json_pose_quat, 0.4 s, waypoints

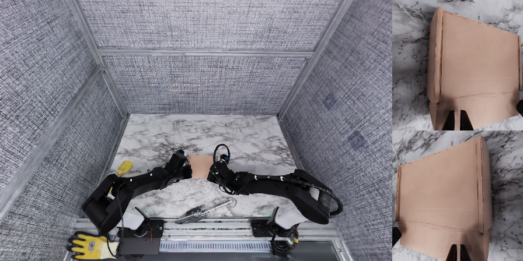R 247 -27 58, 55 36 -75, -10 -87 -49, 4. L 263 88 56, 45 -46 -76, -9 -87 48, 7. Camera -129 60 881, 64 -1 -77, 0 -100 1
{"right": {"position": [0.247, -0.027, 0.058], "rotation": [0.227, -0.928, 0.120, -0.270], "gripper": 0.004}, "left": {"position": [0.263, 0.088, 0.056], "rotation": [0.250, 0.939, 0.013, 0.235], "gripper": 0.007}}

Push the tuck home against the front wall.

{"right": {"position": [0.244, -0.033, 0.043], "rotation": [0.217, -0.932, 0.121, -0.264], "gripper": 0.003}, "left": {"position": [0.257, 0.094, 0.042], "rotation": [0.243, 0.943, 0.017, 0.228], "gripper": 0.006}}
